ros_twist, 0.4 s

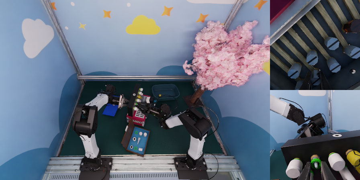R 330 31 198, 37 92 13, 93 -35 -13, 20. L 343 79 198, -11 -98 -15, 77 -17 61, 15. Camera -131 65 903, 65 -1 -76, -1 -100 1

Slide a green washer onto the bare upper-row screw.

right_twist: {linear: {x: 0.009, y: 0.013, z: 0.002}, angular: {x: 0.63, y: 1.57, z: 0.22}}
right_gripper: {position: 0.013}
left_twist: {linear: {x: 0.000, y: 0.000, z: 0.000}, angular: {x: 0.00, y: 0.00, z: 0.00}}
left_gripper: {position: 0.009}
